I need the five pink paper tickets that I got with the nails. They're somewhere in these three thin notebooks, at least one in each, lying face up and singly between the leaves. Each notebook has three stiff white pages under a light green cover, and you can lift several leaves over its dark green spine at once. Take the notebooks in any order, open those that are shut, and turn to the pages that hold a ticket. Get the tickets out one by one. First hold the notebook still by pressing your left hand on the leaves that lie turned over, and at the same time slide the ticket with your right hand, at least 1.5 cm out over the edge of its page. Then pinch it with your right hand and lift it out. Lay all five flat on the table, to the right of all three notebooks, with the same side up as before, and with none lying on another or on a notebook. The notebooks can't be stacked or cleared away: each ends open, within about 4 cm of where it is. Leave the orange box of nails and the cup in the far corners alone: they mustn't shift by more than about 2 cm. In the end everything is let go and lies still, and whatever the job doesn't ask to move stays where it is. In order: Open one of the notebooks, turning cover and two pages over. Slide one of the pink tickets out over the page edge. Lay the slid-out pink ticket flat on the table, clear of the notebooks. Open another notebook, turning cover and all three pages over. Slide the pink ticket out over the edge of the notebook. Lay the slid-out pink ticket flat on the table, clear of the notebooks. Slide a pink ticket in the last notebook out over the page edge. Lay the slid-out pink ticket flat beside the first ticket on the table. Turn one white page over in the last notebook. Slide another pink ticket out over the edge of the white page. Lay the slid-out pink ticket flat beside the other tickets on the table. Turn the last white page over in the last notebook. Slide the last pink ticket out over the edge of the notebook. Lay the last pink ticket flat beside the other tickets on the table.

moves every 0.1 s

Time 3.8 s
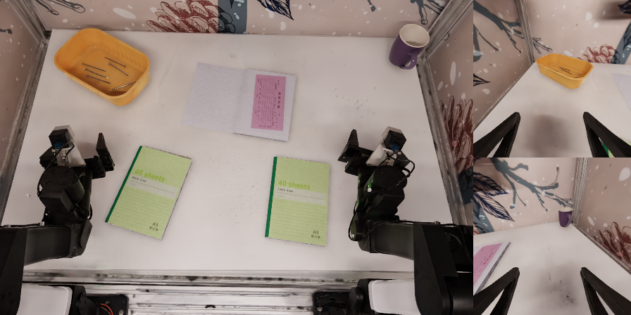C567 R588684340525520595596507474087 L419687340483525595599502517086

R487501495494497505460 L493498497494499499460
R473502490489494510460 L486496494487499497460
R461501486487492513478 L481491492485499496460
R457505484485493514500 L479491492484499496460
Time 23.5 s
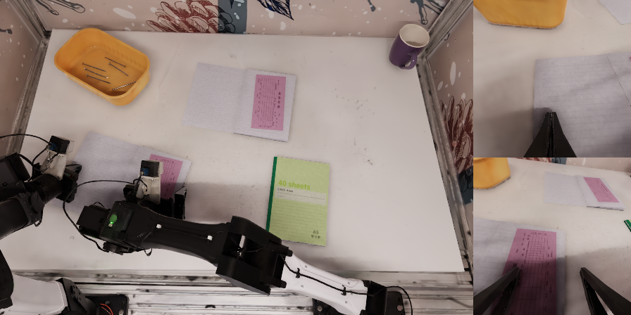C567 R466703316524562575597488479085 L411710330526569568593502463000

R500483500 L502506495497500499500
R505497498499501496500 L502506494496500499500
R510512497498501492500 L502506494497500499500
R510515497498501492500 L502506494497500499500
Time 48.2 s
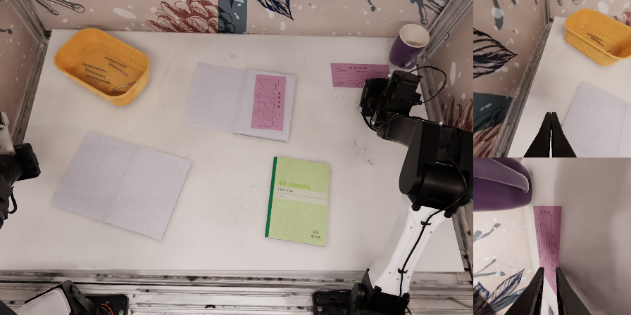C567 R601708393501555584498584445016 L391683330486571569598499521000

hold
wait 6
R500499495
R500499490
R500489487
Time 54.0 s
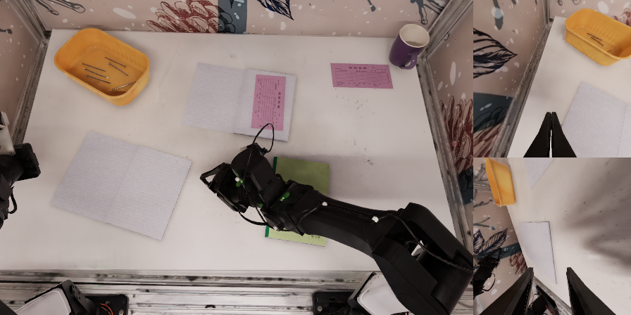C567 R491696314434566536558575469045 L391683330486571569598499521000

R469495482499493499500
R465496479499492499500
R470496482499493499500
R476501488499495499500
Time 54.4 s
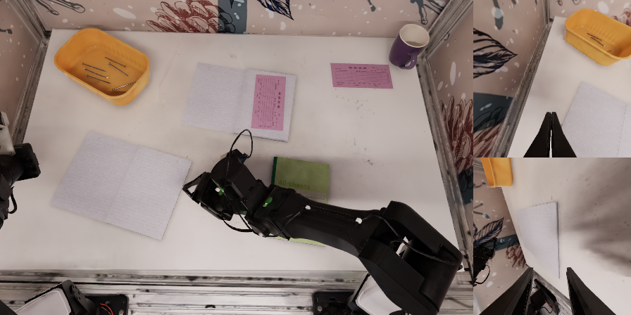C567 R483696308431566530561575473045 L391683330486571569598499521000

R480504494499496499500
R481506496500496499500
R482504496500496500500
R482499497501495501500
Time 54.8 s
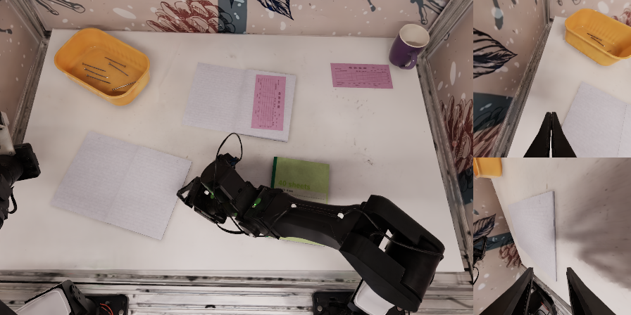C567 R479701306433570526564572473045 L391683330486571569598499521000

R482495498502495502500
R482493498502495503500
R483494497502495503500
R483495496502495502500
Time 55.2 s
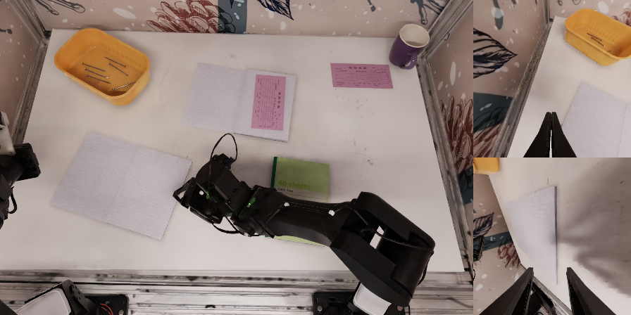C567 R476702306433570525565572474045 L391683330486571569598499521000

R483495496502495502500
R485493497502495502500
R488491498502496502500
R490490499502496502500
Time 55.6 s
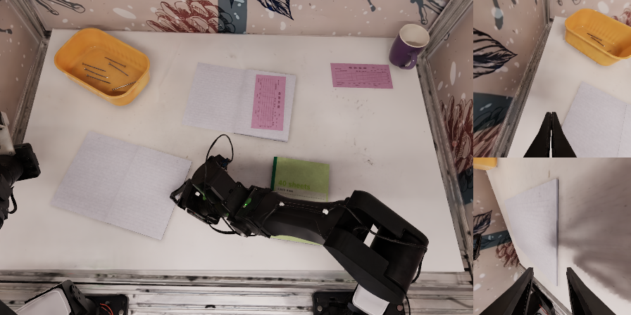C567 R475703306432570524565572475045 L391683330486571569598499521000

R491491498502497502500
R491491498502497502500
R491492498502497502500
R492492498501497502500
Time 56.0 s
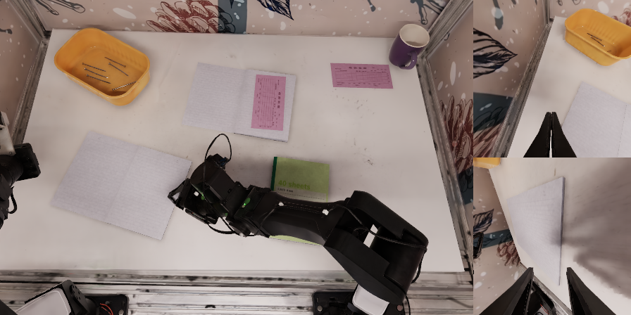C567 R473702306431569524565573477045 L391683330486571569598499521000

R495495499
R498498499
hold
hold
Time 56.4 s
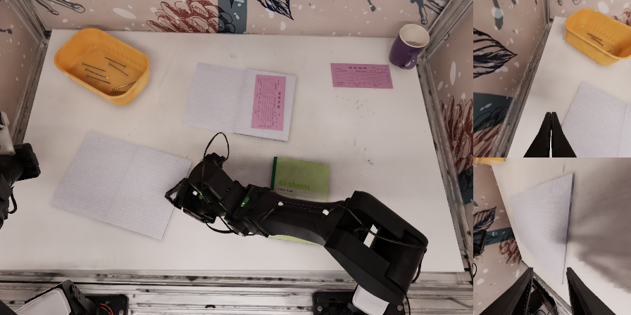C567 R472701306430568523564574478045 L391683330486571569598499521000

hold
R499507500
R498512501
R497515501
R497513501
R497508502
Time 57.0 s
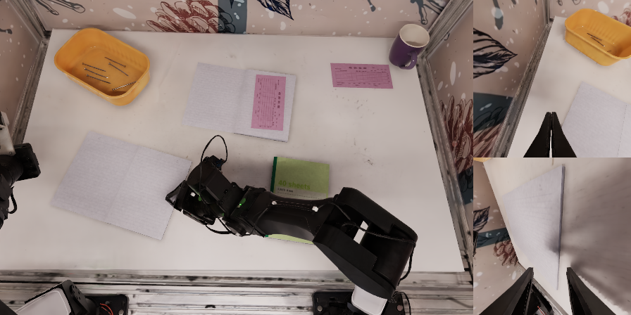C567 R472705306431569522565572477045 L391683330486571569598499521000

R495504502
R493504502
R492504503
R491502504
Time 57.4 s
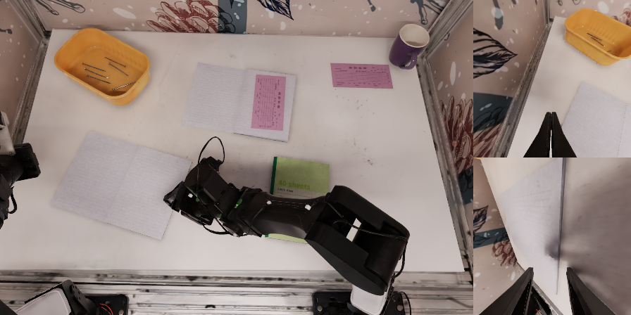C567 R470707306431569521565572478045 L391683330486571569598499521000

R493500504
R497500502
hold
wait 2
R496500502
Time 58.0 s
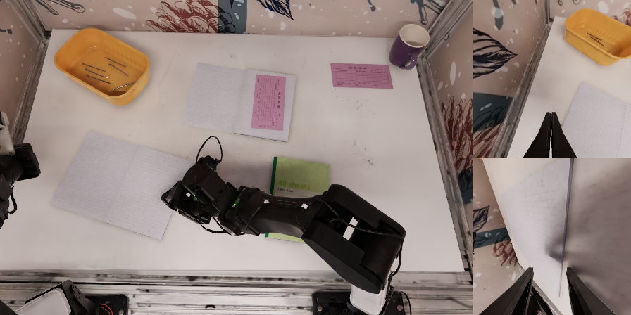C567 R469707306430568522565573478045 L391683330486571569598499521000

R495501502
R493501503
R492500503
R493499503
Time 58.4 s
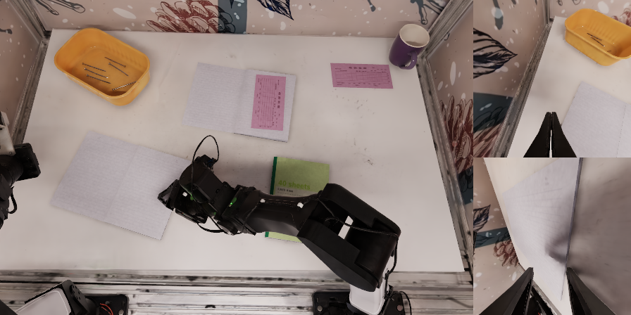C567 R467707307430568521564574479045 L391684330486571569598499521000

R495497503
R496495502
R496495502
R495491502
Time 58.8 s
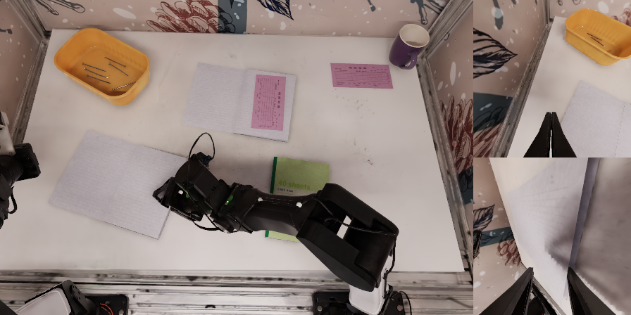C567 R464704308428566522563575480045 L391684330486571569598499521000

R494488503499502498500
R491479504499502498500
R489471505499502497500
R486466506500504498500
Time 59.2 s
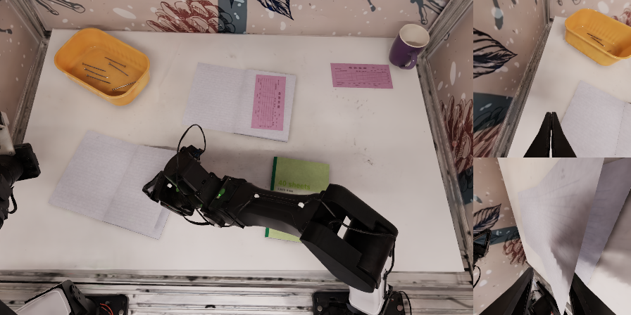C567 R460699309428566522563575481045 L391684330486571569598499521000

R484463507502505499500
R488470505502506499500
R486474507503507499500
R482476510503508499500
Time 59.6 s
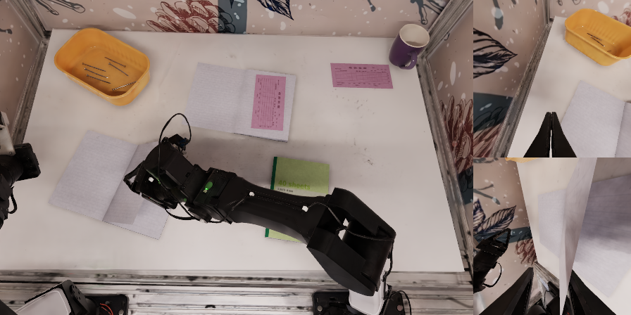C567 R451685311426562527560579483045 L391684330486571569598499521000

R481479511503508499500
R477486513503508499500
R475493514503508499500
R476498514503508498500
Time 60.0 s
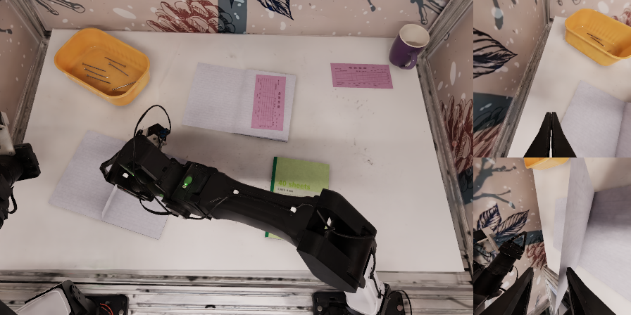C567 R440677314425557533556582485045 L391684330486571569598499521000

R473500514503508499500
R471500515504508499500
R472501515504508500500
R471507516504508500500
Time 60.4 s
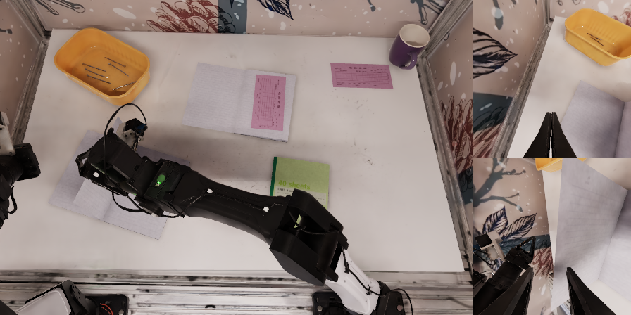C567 R428675318425553539553584487045 L391684330486571569598499521000

R470512516504508500500
R471514516504508500500
R495511509505507491500
R519504502506506482500
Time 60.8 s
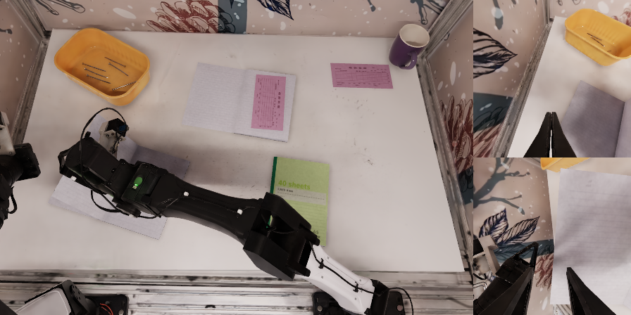C567 R419678321426550544551585489045 L391684330486571569598499521000

R535496498507506476540
R541486498510505474540
R544480497511504474521
R547475496512504474500
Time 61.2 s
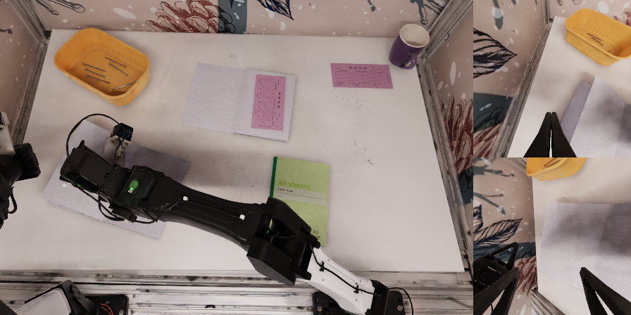C567 R428682318443566549572569492085 L391684330486571569598499521000

R546480498512504474500
R545490500512504474500
R541503502512504473500 L507505499500507500500
R538512503512504472500 L514510499500514500500
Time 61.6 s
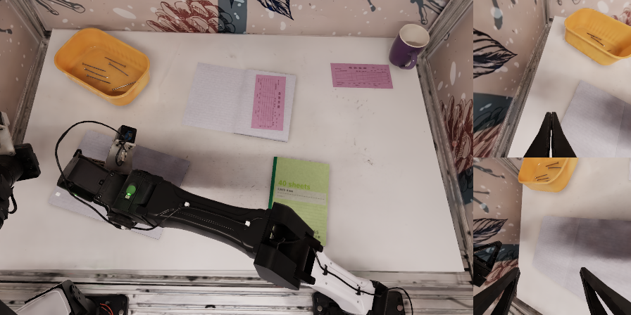C567 R437683317460572556586551497085 L392684330487572569598500519000

R535516504512504471500 L525519499500520500500
R532522505512504471500 L533523500501523500500
R532533506512504469500 L537525501501525500500
R535540505511504466500 L539524502503527500500
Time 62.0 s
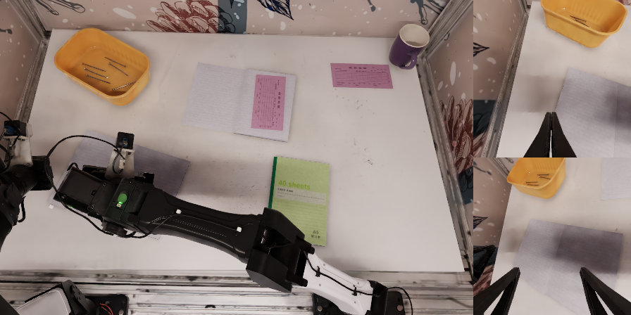C567 R443688317477573564595530500085 L400693328501574567600499500000

R535539505511504466500 L537524504504527500500
R533532505511504468500 L534524504505526500500
R529519504510503475500 L525516505505521501500
R528516504510503477500 L516514506506519501500
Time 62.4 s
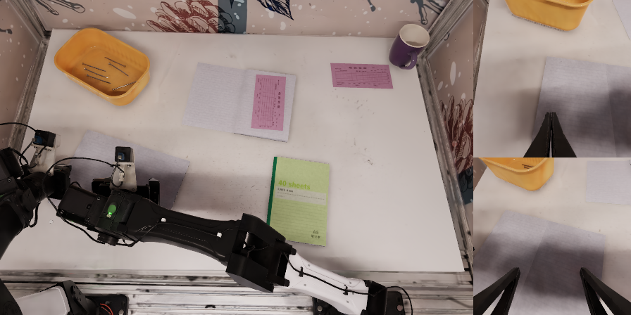C567 R448699317495572570600507500085 L409702327516574565598498479000

R528514505509503478500 L510512507506518501500
R526516505509503478500 L508515505505517500500
R522513504507502482500 L507514503504513500500
R520506503505502486500 L504510503505509500500
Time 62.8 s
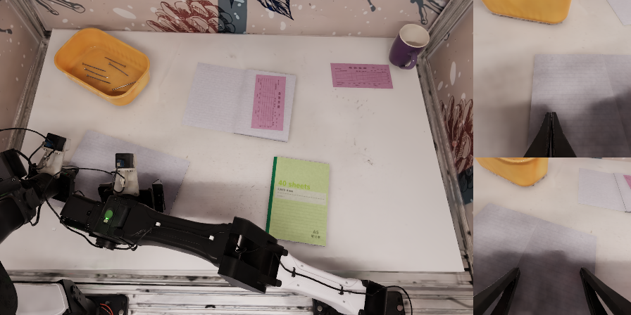C567 R451704318505568573600494499085 L411708328523574563594498467000

R516499502504502490500 L504507503504506500500
R514497503504502492500 L503506502504504499500
R512497503504502492500 L502506502503503499500
R512500503504501492500 L502507501503503499500
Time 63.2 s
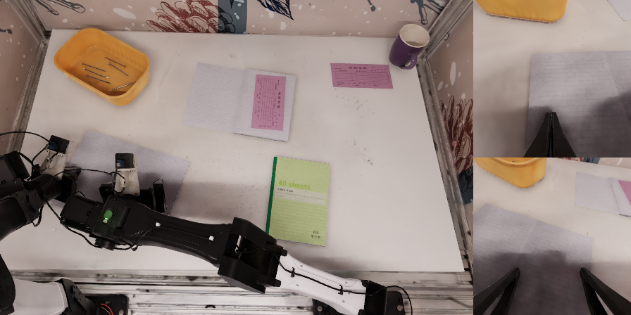C567 R453703318507567574600491499085 L411710329525572565593500464000

R510501502503501494500 L502509500502502499500
R508502501502501495500 L503509498
R506502500500500497500 L503509496
R503500500 L503509495498501498500
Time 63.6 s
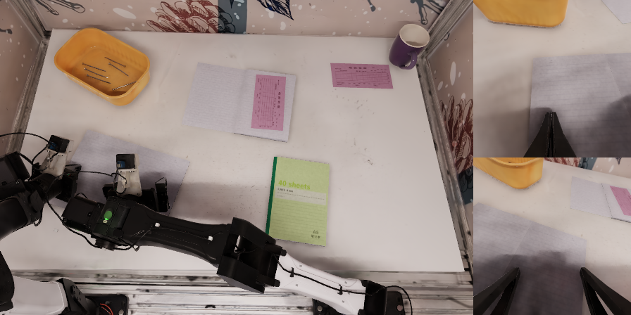C567 R455703318511565576599486498085 L411710330525570567593502464000

L503510494497501498500
R499498500 L503510494497501498500
R499497500 L503509493496501498500
R499497500 L503509493496501499500
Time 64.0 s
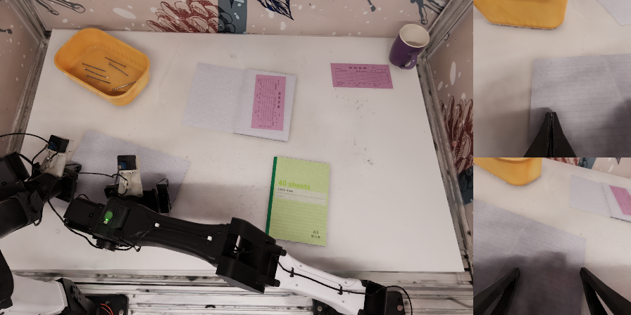C567 R455704318512565575599485498085 L411710331526569568593502463000

R499497500 L503509492496500499500
R497494500 L503509492496500499500
R497494500 L503509492495500499500
R497494500 L503509492495500498500
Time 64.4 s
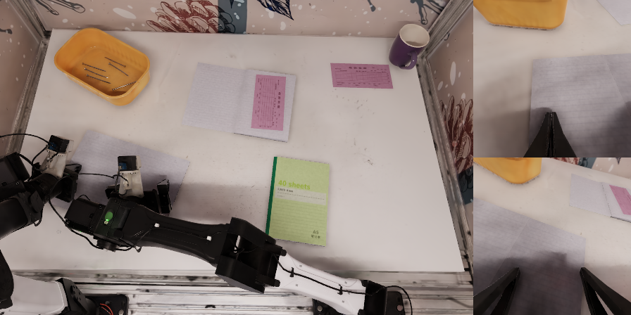C567 R456705318512565575599484498085 L411710331526569568593502463000

R498494500 L503509492495500498500
R498494500 L503509492495500498500
R498494500 L503509492495500498500
R499495500 L503509492495500499500
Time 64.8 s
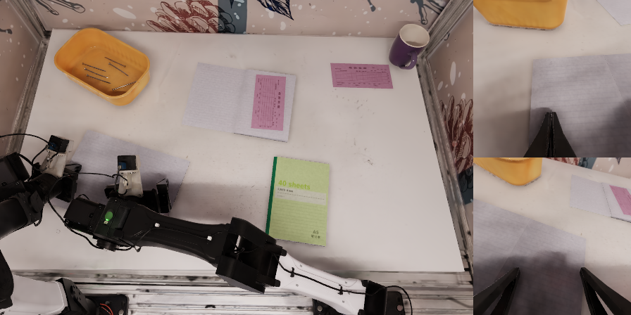C567 R455704318512565575599485498085 L411710331526569568593502463000

R499497500 L503509492495500499500
R499498500 L503509492495500499500
L503509492495500499500
L503509492495500498500
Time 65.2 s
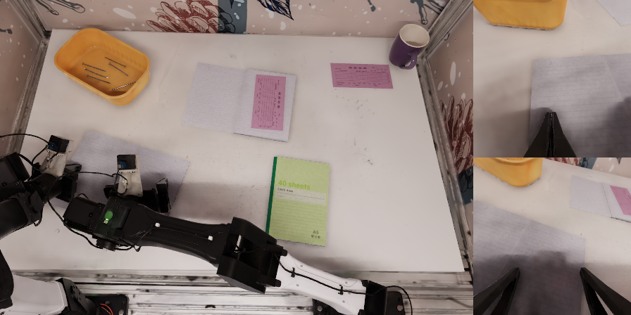C567 R455703318511565575599486498085 L411710331526569568593502463000

L503509492495500499500
R501486500497500504461 L503495492495502499500
R502473500494499509461 L503482492495505499500
R517470498492498511479 L515474491495506499500
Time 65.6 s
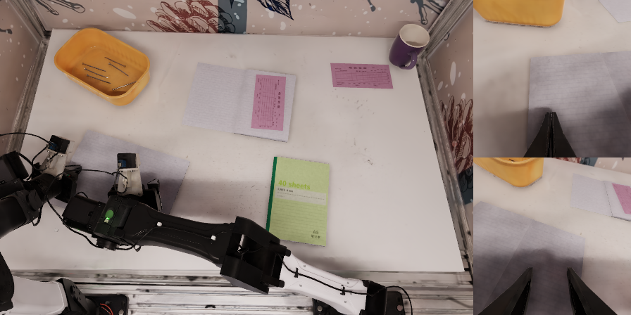C567 R456700317508568573599489500047 L411709329527571564592500461000

R529474497492498512500 L526469491498507499500
R537483499492499512500 L534466494501507499500
R521494503495499510500 L526473498502505500500
R519504501495499510500 L527481496501502499500
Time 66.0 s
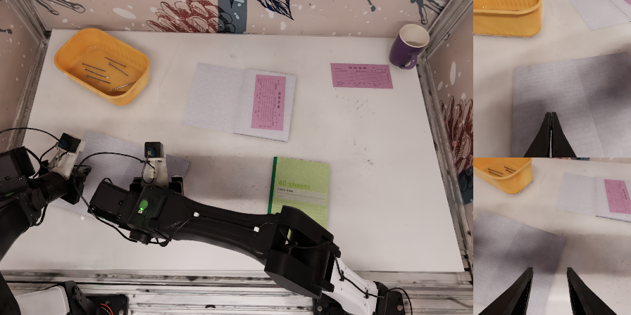C567 R468690316500573568600499501047 L420702326533572561589499453000

R524511498494498509500 L531486495501501499500
R536513495492498509500 L540487493501502499500
R525504500495499509500 L529486497
R522499502496499512500 L527485499503500500500
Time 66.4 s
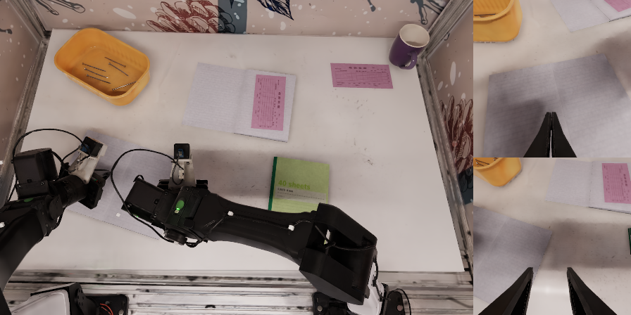C567 R479692314495577563600506502047 L432701323536573558586498448000

R523501500495498512500 L529486498503499500500
R535508496493497510500 L538485496503501500500
R525506499495498508500 L527485500504500499500
R523504499495498509500 L525484502504498499500
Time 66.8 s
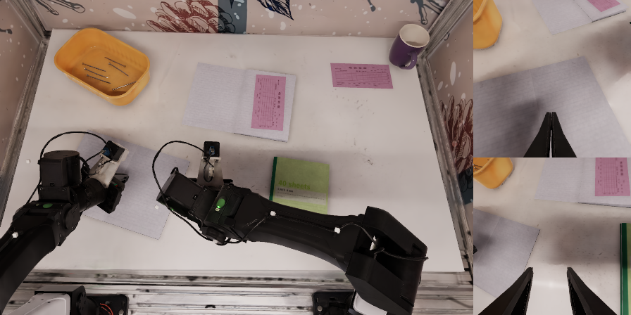C567 R491691313487580559599515502047 L443701320539574555583498444000

R525505497494497510500 L528484501504498498500
R536508494493497509500 L539482499505500498500
R527505498494498508500 L528482502506499498500
R524504498495497508500 L527482504506498498500
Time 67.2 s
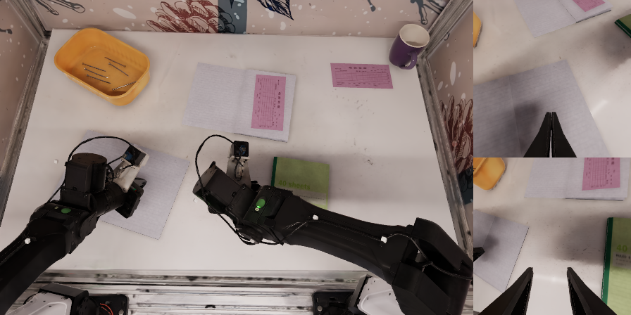C567 R502690311480582554597523502047 L454700317541575552580498440000

R525506496494496509500 L530481504506498498500
R536509493492496509500 L539479502506500497500
R527507496494497507500 L530478506507499497500
R523505496494496508500 L530476510507498496500
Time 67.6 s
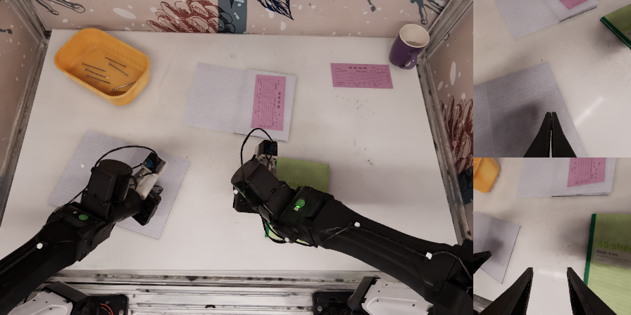C567 R514690310473582550595531500047 L464701312542577549577498437000

R525507494493495508500 L535474511507498496500
R535509492492494509500 L545473510508500495500
R526507494493495507500 L536473511508499495500
R525507491493494507500 L529474513508497494500
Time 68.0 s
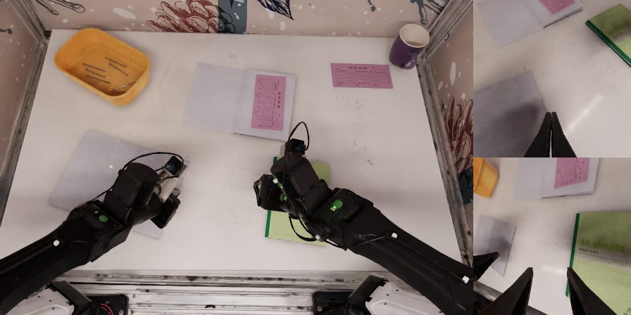C567 R524689310465581547592540499047 L475700310543577547574499433000

R527510489491493507500 L526474512507497494500
R538513486490493507500 L530474511507498494500
R527511488491494505500 L527474511507499494500
R524510485491491506500 L518476513507498494500
